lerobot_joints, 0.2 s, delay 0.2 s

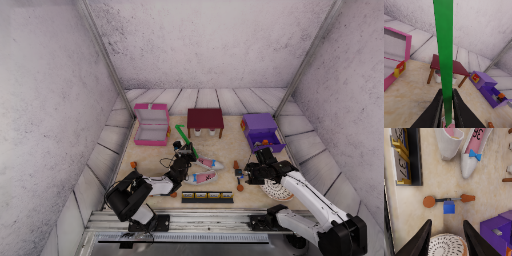R joints 19 58 43 -53 -11 -72, 203 -202 115, 28 30 -91, 96 -1 29, 55. L joints -43 85 25 60 -30 -25, 346 102 197, 98 -22 0, -20 -89 40, 13. Camera -139 71 902, 65 2 -76, 0 -100 -2
{"right_j1.pos": 18.9, "right_j2.pos": 58.4, "right_j3.pos": 43.0, "right_j4.pos": -53.2, "right_j5.pos": -11.5, "right_j6.pos": -71.8, "right_grip.pos": 58, "left_j1.pos": -42.5, "left_j2.pos": 85.5, "left_j3.pos": 24.8, "left_j4.pos": 59.9, "left_j5.pos": -30.2, "left_j6.pos": -24.6, "left_grip.pos": 14}

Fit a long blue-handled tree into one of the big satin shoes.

{"right_j1.pos": 20.6, "right_j2.pos": 62.5, "right_j3.pos": 39.5, "right_j4.pos": -44.2, "right_j5.pos": -11.0, "right_j6.pos": -70.1, "right_grip.pos": 58, "left_j1.pos": -42.5, "left_j2.pos": 85.5, "left_j3.pos": 24.8, "left_j4.pos": 59.9, "left_j5.pos": -30.2, "left_j6.pos": -24.6, "left_grip.pos": 0}
